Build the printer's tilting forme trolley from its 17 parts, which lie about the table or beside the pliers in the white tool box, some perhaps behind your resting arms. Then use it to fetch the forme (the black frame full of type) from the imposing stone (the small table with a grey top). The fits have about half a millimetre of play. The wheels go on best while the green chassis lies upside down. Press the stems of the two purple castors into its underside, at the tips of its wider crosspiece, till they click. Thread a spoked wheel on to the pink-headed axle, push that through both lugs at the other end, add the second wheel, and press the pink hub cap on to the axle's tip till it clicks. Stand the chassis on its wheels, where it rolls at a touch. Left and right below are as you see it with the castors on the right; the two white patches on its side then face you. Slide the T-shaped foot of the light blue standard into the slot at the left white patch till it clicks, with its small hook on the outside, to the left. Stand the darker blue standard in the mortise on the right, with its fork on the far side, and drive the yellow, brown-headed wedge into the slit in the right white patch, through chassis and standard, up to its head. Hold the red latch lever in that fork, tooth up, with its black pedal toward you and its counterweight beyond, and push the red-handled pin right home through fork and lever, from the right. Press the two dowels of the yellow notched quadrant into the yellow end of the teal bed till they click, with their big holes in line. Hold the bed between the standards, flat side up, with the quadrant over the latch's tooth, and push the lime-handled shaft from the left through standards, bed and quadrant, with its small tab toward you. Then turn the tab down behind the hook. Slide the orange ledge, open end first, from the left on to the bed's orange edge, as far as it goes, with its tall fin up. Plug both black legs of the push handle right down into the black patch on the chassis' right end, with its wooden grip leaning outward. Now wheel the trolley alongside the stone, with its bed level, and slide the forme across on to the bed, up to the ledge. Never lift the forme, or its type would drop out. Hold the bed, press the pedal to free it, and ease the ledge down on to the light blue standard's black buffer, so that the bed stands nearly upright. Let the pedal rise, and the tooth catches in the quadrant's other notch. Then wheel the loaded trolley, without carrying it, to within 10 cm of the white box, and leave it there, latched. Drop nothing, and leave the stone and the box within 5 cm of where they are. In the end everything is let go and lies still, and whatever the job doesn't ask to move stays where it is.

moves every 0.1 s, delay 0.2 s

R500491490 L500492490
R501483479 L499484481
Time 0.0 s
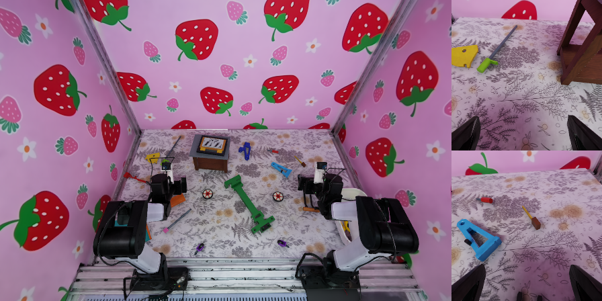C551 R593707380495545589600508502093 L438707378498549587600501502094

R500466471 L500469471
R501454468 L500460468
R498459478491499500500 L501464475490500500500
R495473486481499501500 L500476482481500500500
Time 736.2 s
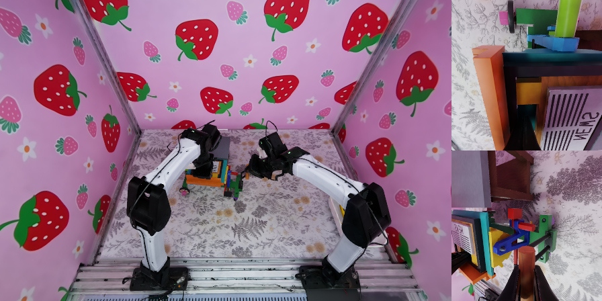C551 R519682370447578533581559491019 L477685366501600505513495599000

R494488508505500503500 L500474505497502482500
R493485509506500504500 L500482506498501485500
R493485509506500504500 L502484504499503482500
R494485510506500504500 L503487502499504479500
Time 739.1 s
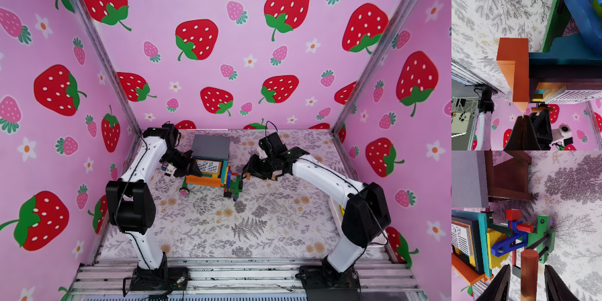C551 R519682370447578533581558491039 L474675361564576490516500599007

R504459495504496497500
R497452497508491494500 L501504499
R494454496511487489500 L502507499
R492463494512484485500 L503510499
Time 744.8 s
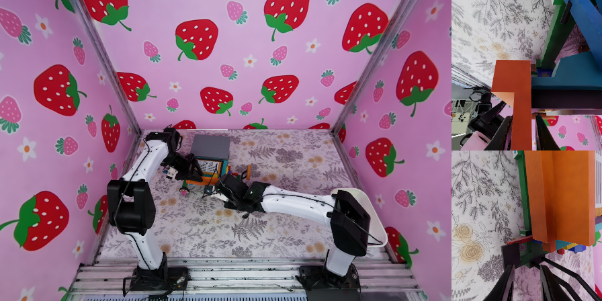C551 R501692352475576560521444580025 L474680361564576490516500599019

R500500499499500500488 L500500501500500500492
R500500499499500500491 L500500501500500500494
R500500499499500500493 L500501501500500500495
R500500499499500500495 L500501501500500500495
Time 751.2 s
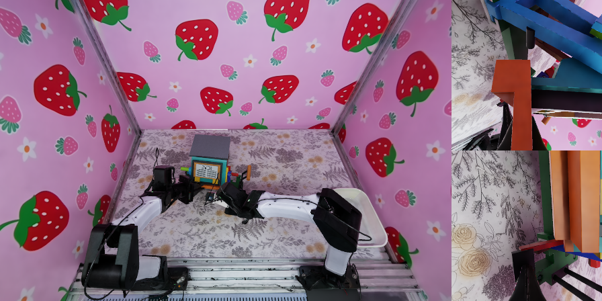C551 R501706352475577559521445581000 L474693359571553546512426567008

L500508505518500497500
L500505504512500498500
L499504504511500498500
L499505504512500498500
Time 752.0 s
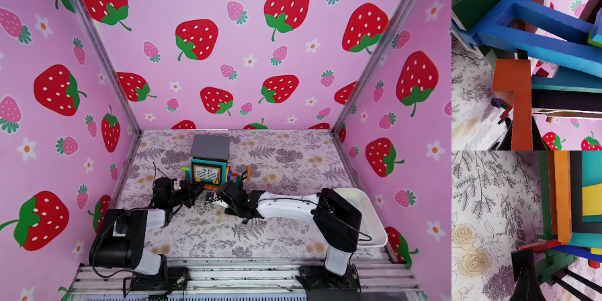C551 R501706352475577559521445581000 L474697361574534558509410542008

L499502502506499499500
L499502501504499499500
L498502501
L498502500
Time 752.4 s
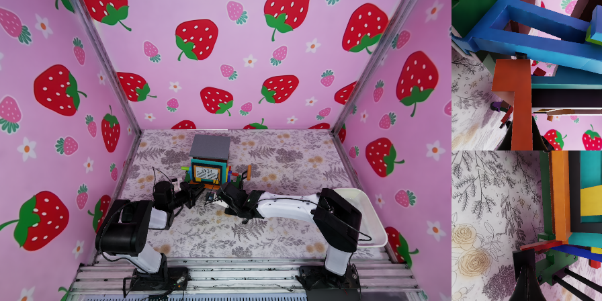C551 R501706352475577559521445581000 L475698362574528561508406534008

L498502500
L498501500
L498502500
hold
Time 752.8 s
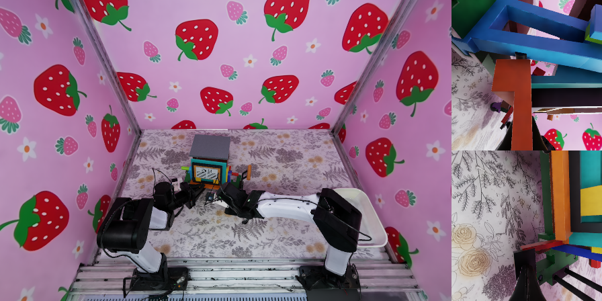C551 R501706352475577559521445581000 L475698362574527561508406532008

hold
hold
hold
hold
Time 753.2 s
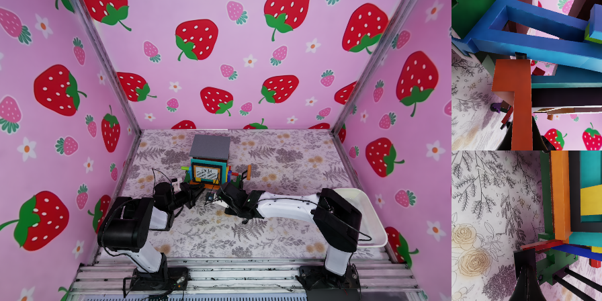C551 R501706352475577559521445581000 L474698362574527562508405532008

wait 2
R500497498
R500494497
R500490497
R501487497
R502483498
R501479498
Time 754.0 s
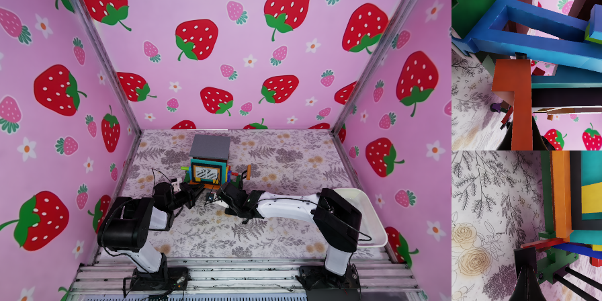C551 R502706352475577559521445581000 L474698362574527562508405532008

R499474499
R497468500502500503500
R496464501503500504500
R495462501503500504500
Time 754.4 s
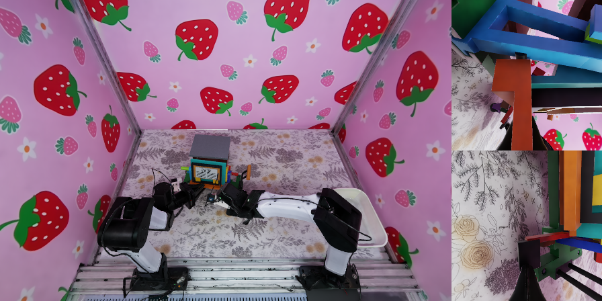C551 R503707351478579557519446582000 L474698362574527562508405532008

R496462501503500504500
R497462500502500503500
R498468500502500503500
R498473499502500503500
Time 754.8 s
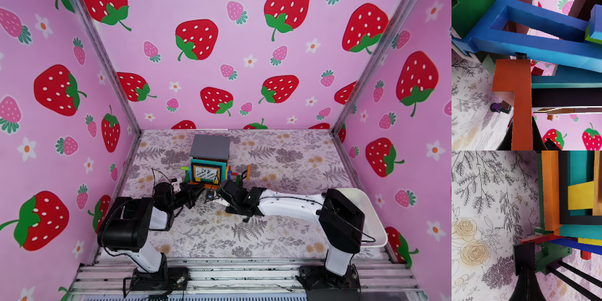C551 R503701352477578558519445582000 L474698362574527562508405532008

R499477499502500503500
R498479499502500503500
R497478500502500504500
R497478500503500504500
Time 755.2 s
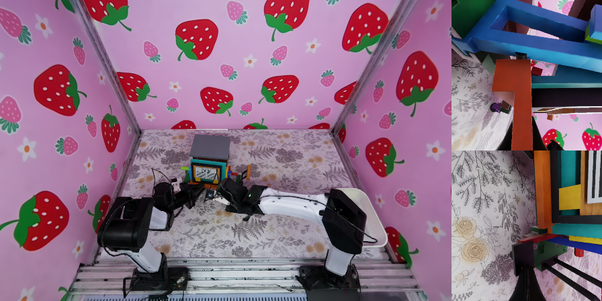C551 R503700351478579557519446582000 L474698362574527562507405532008

R496479501503500504500
R497486500502500503500
R498495500
R500502499
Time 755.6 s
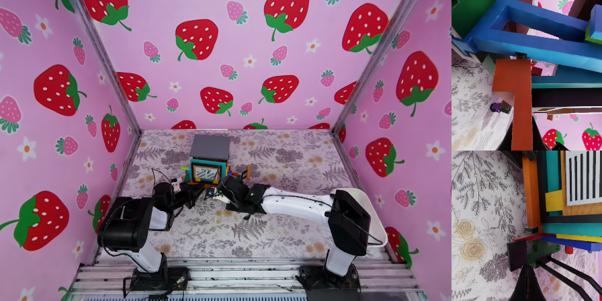C551 R502695352475577559521445581000 L474698362574527562507405532008

R500503499
R500503499
R500502500
R501502501
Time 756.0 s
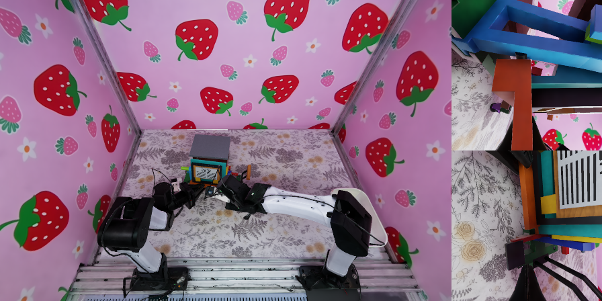C551 R502694351474576559521445581000 L474698362574527562507405532008

R501502501
R501502501
R501502501
R501502501
R501502500
R501502500
R500502500
R500502500
R500502500
R500502500
R500502500
R501498503498503502540 L500500500500500500522
R502495507496506504540 L500500501500500500522
R503491509494508507524 L501497502503500500514
R501488509493509509500 L502490504506501501500
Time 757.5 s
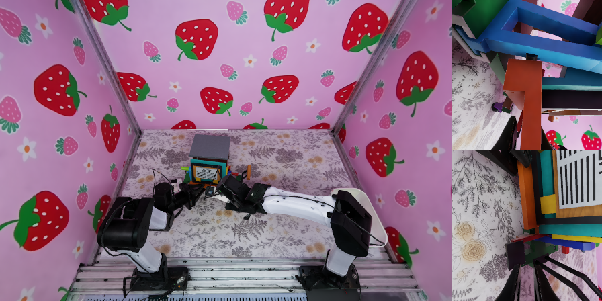C551 R502694351475576559522445580028 L474700361574529561507407536022

R502489508492509510500 L501490504507501501500
R502489506491509510500 L501490504506501501500
R502489505490509510500 L493488497506501501500
R502488504490509510500 L484485489506501501500
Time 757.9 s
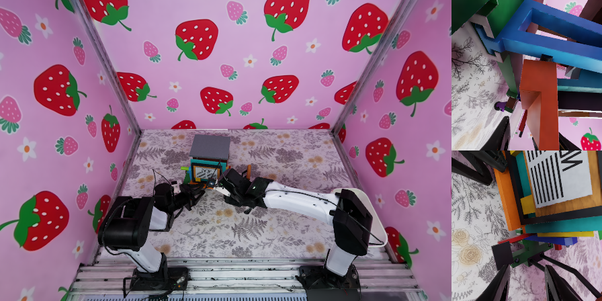C551 R503690355474577559534450580040 L474701361573530561506407537029

R502488504491508510500 L476481484506501503500
R502490503491508509500 L476481479505502505500
R503490503491508509500 L478480477504502512500
R503488503491508510500 L479483473503502517500
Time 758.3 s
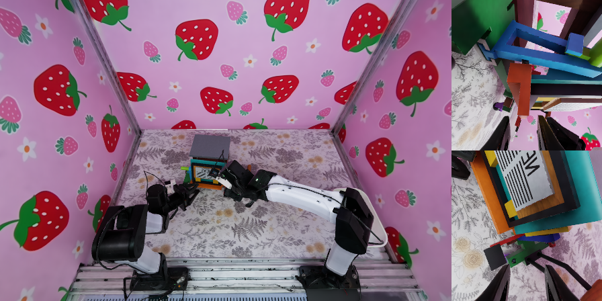C551 R504685357473578556546459579040 L467696360570528566507406532029

R503487503490509510500 L482486473501502521500
R503487503490509510500 L483490477499502524500
R504485503490510511500 L486495481496502526500
R505486502490510511500 L486499483495502527500
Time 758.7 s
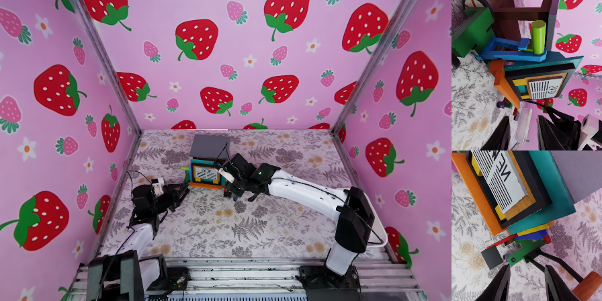C551 R505681359472580554557469576040 L459687354563532571522405524029

R507486502489511512500 L487500487495502528500
R507483502488512513500 L486500491496502528500
R508479503488513514500 L487497494497504529500
R509477502487514515500 L487494496498505529500
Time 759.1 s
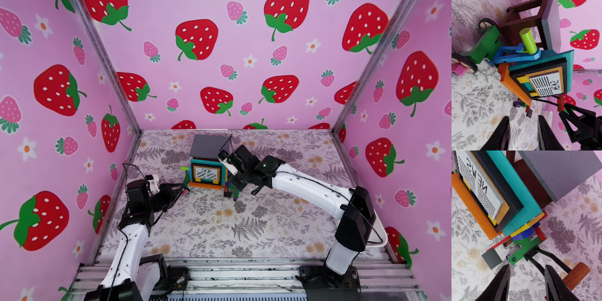C551 R507677362470581551569481570040 L454684351553549570545415525029

R510476500486515515500 L487492497498506530500
R511476499485515515500 L486492497498507530500
R512476498485516516500 L486492496497508529500
R513478497484516516500 L485491495497508529500
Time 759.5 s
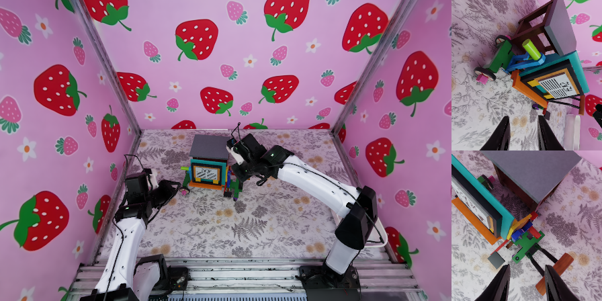C551 R510669364467581548581497559040 L451682351540563567568431525029

R514482495484516516500 L486490493496509529500
R514481495484516516500 L486489492496510529500
R513484494484517516500 L485488491495510528500
R513485495485517517500 L484487490495511528500
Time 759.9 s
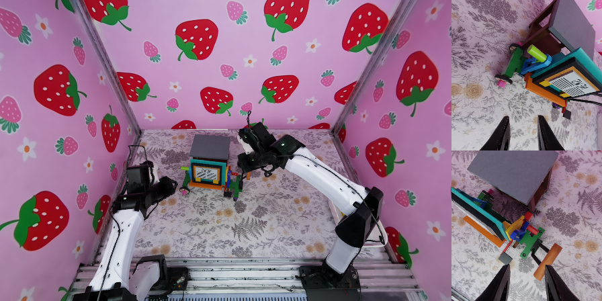C551 R515662366464582544590518540040 L446678351524575561587456520029

R512490495485517517500 L484486488494511527500
R512492494485516517500 L484485487494512527500
R512502494486516517500 L485485486493512526500
R510511493488514516500 L485486486493511524500
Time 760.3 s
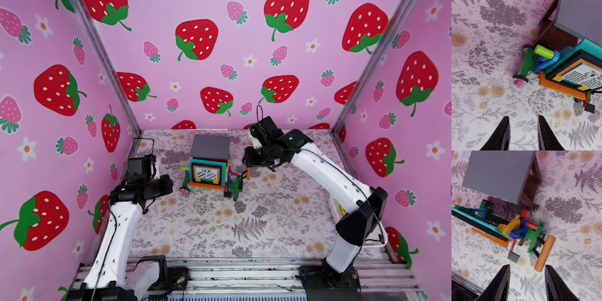C551 R519661367462583540592533521040 L443675349512582557596477513029

R507514494490511514500 L488489487494510519500
R502509498494508513500 L491493490496506513500
R499503500497506512500 L495496493497504508500
R499500500499505511500 L498496496499503504500
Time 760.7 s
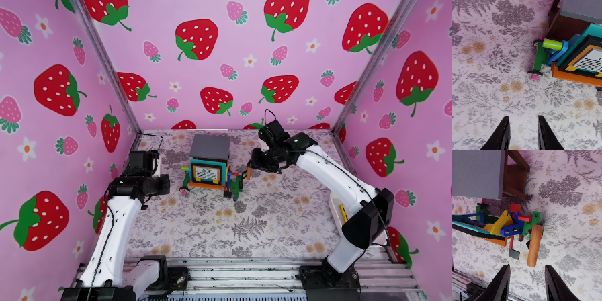C551 R524668366459585534590544498040 L438672346499586551600499504029

R499497499500504510500 L500494498500502503500
R499496500500503509500 L500493499
R499496500500502508500 L501492500
R499497499500502507500 L501494500
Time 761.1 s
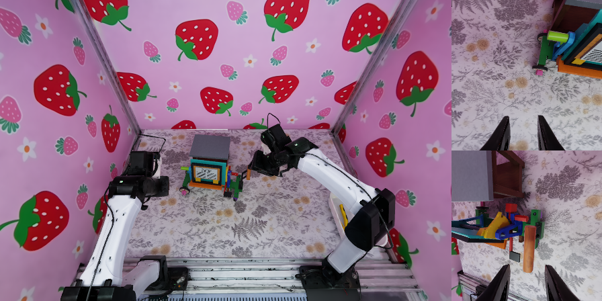C551 R524671366457584533587548492040 L438672345497587549600502502029

R500499498500502507500 L501496500
R500497498501501506500
R500493499502500506500
R499490500502499505500
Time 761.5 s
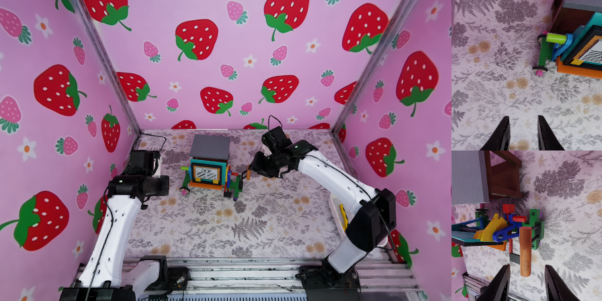C551 R525674366456584533586550487040 L438671345496587549600504501029

R499489499502499505500
R499490498502499504500
R498490498502498504500
R499492498502498503500
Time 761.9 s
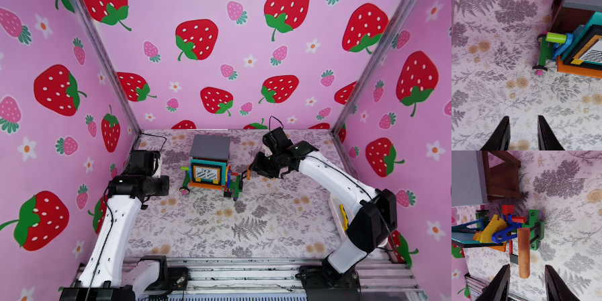C551 R525674366455583533585551486040 L438671345496587549600504501029

R499496499
hold
R500502500
hold
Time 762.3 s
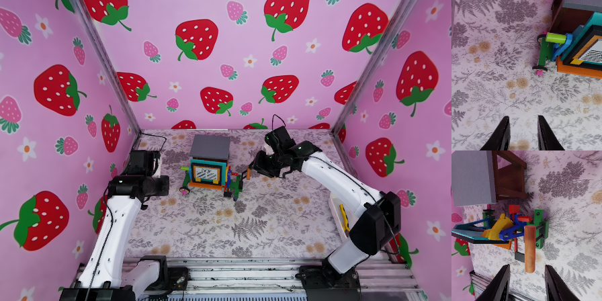C551 R525671366452581535583555488040 L438671345496587549600504501029

hold
hold
R497507501
R495512502
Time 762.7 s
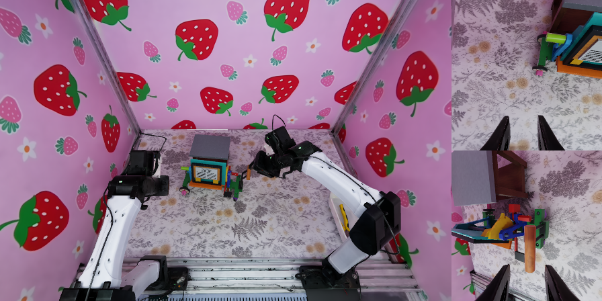C551 R525671366452581534583555488040 L438671345496587549600504501029

R493517504
R493518506
R493515506
R492516506
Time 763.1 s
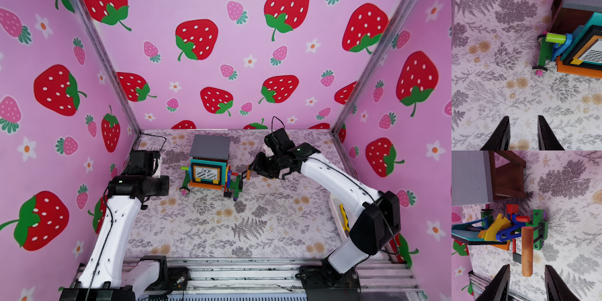C551 R524674366451580535583555488040 L438671345496587549600504501029

R491517505
R490518504
R491516503
R492515503
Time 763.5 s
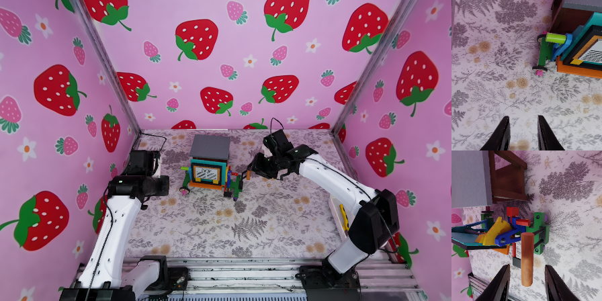C551 R523676368451580535582556489040 L438671345496587549600504501029

R492515503
R492517503
R491518503
R493516502
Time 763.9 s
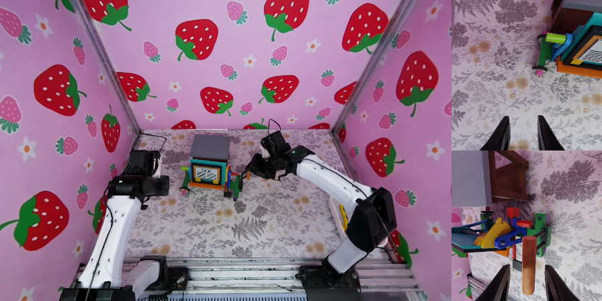C551 R521678368450579535582556490040 L438671345496587549600504501029

R495513501
R497511501
R497510501
R497510500
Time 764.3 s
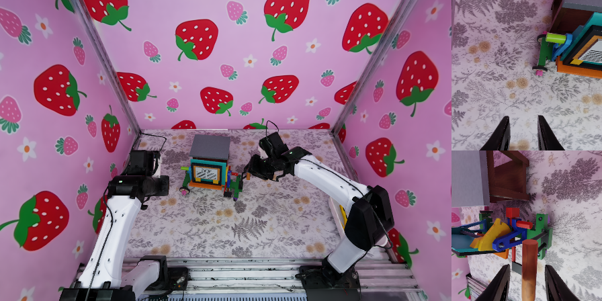C551 R520679369450579535582556490040 L438671345496587549600504501029

R497510500
R498509500
R499506501
R500503501
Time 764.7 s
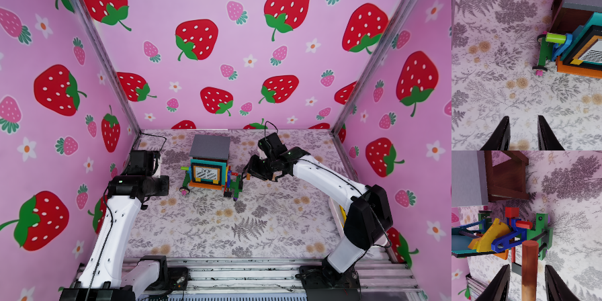C551 R520681369451580534583555489040 L438671345496587549600504501029

hold
hold
R500499500500500501460
R500500500500500501460
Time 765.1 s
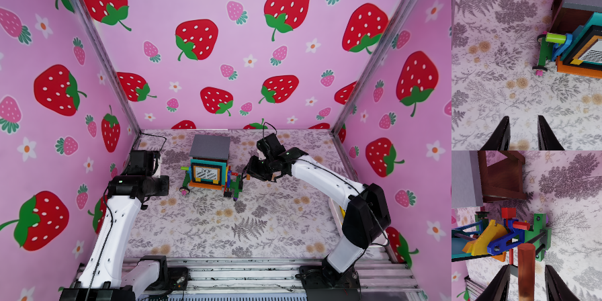C551 R520682369452581534583554488040 L438671345496587549600504501029

R500500500500500501483
R500500499500499500485
R500500499500499500485
R500500499500500500485
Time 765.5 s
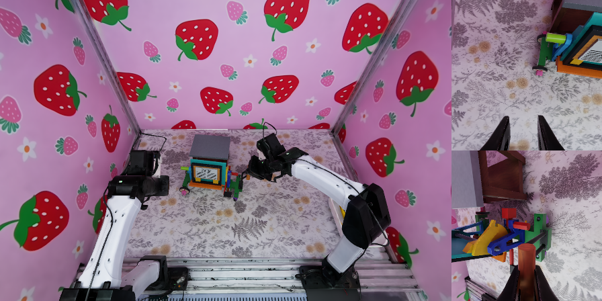C551 R519682369452580535583555488015 L438671345496587549600504501029

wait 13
R505501499
R508501499
R514501498
R519502498
R525502496
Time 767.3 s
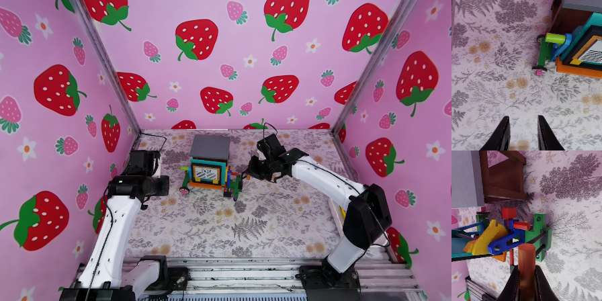C551 R520682369451580535582555488015 L438671345496587550600504501029

R529502496
R534502496
R536502495
R539502494
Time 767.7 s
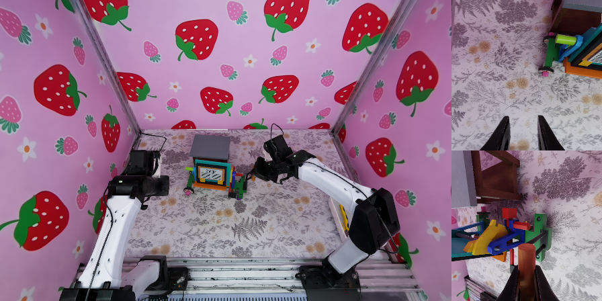C551 R526682368451580536582556488015 L438671345496587550600504501029

R539502493
R539502492
R539502491
R539502491
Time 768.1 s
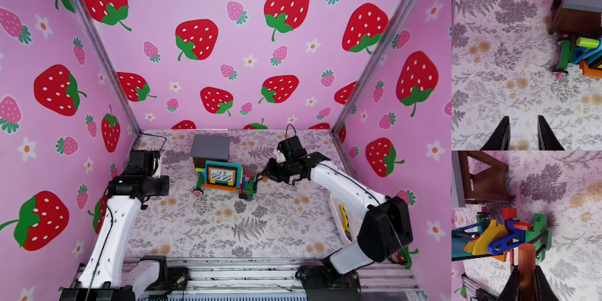C551 R537682366451580536582556488015 L438671345496587550600504501029

R538502490498499499490
R538501489
R537501488
R537502487498500499490
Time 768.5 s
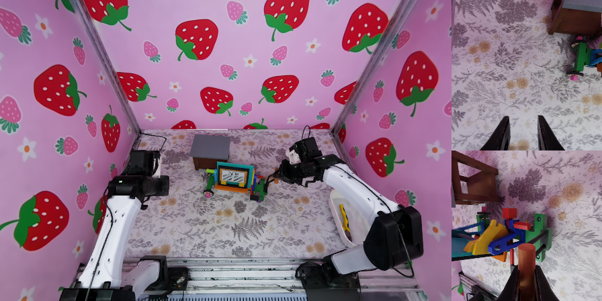C551 R549682364451580536582556488015 L438671345496587550600504501029

R537501487
R537501487
R537501487498499499490
R536501486
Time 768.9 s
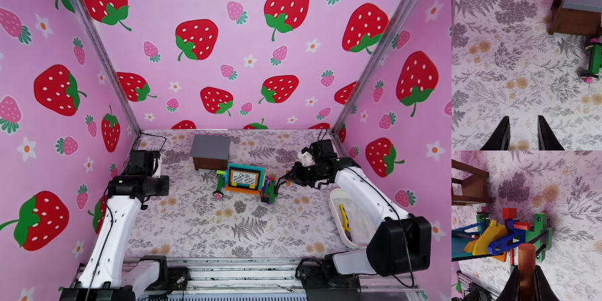C551 R562682362452580536582556486015 L438671345496587550600504501029

R535501486499500499490
R534501486
R534501485
R534501486
